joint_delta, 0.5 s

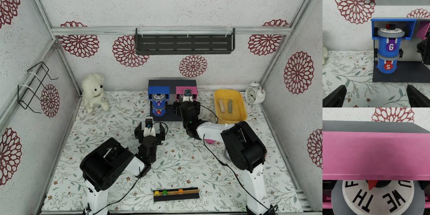R joints 30 126 78 24 30 11, 548 -76 133, 96 -2 -28, -2 -100 1, 89. L joints -40 112 37 66 -39 -4, 408 106 128, 99 -1 -11, -1 -100 0, 87. Camera -124 62 897, 64 -1 -77, -2 -100 0

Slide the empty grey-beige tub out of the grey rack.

R500500500497500500461 L500500500501500500501
